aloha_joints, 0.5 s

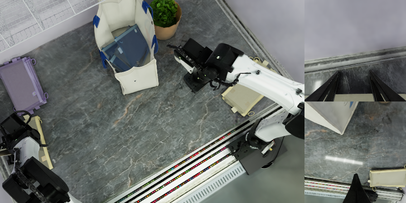R joints 24 88 79 -70 3 13, 287 -187 168, 18 3 -98, 17 -98 0, 0. L joints 14 128 78 -13 -47 -56, 430 539 13, 12 78 -62, 99 -15 1, 67. Camera 102 87 1010, 22 -13 -97, -51 -86 0
[0.244, 2.231, 1.366, -0.224, -0.819, -0.974, 0.70, 0.427, 1.537, 1.372, -1.223, 0.052, 0.227, 0.00]

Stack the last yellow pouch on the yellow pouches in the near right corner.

[0.174, 2.211, 1.326, -0.328, -0.841, -1.111, 0.71, 0.427, 1.537, 1.372, -1.223, 0.052, 0.227, 0.00]
